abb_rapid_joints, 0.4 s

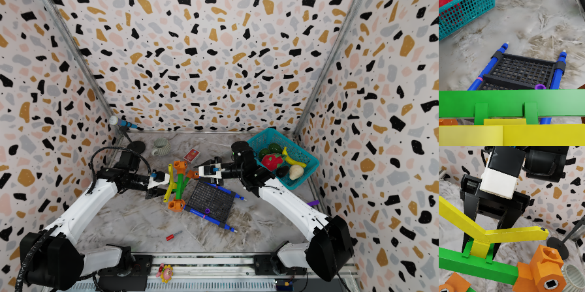R joints 34 78 63 -7 -51 -47, 246 17 309, 6 97 -24, 87 7 48, 39. L joints -8 74 57 -51 58 74, 235 126 219, 8 -87 -48, -99 0 -16, 36. Camera -114 -55 889, 64 -1 -76, 0 -100 1
T_ROB_R: MoveAbsJ [33.6,78.3,62.9,-7.0,-50.6,-47.3], vmax, fine, tool0;
T_ROB_R: g_MoveTo 39.0;
T_ROB_L: MoveAbsJ [-8.3,73.9,57.2,-51.0,58.2,74.0], vmax, fine, tool0;
T_ROB_L: g_MoveTo 36.0;

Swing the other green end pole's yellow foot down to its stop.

T_ROB_R: MoveAbsJ [32.7,81.9,60.3,-0.2,-50.8,-4.3], vmax, fine, tool0;
T_ROB_R: g_MoveTo 38.5;
T_ROB_L: MoveAbsJ [-7.7,74.9,59.3,-47.3,56.2,70.1], vmax, fine, tool0;
T_ROB_L: g_MoveTo 23.6;
